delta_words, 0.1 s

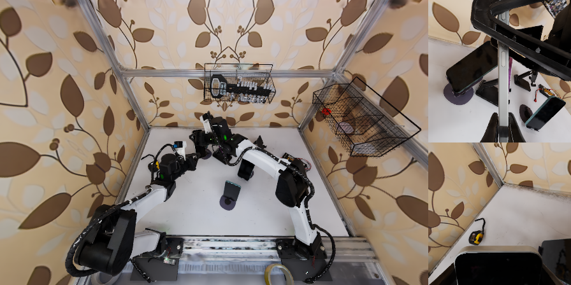R -89 567 511, -74 42 53, 68 46 58, 70. L -86 617 427, 58 25 78, 74 -56 -38, 8. Camera 798, 0 77 64, 100 0 0

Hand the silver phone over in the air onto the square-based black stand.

R right 0 tipaway 0 close 14 L down 1 tipaway 0 open 26
